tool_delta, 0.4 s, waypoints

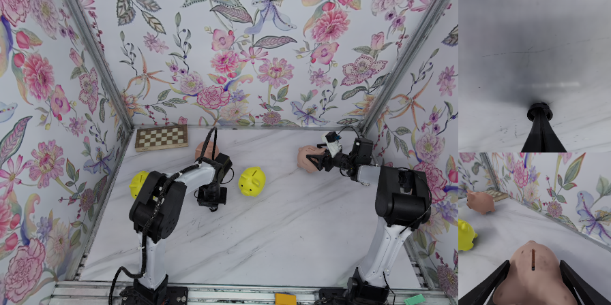R 338 786 649, -66 33 67, 72 0 70, 75. L -72 869 450, -1 100 -2, 100 1 -7, 1. Camera 884, -1 77 64, 100 1 0

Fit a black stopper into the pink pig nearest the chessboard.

R496499500500499501460 L501501474500500500499
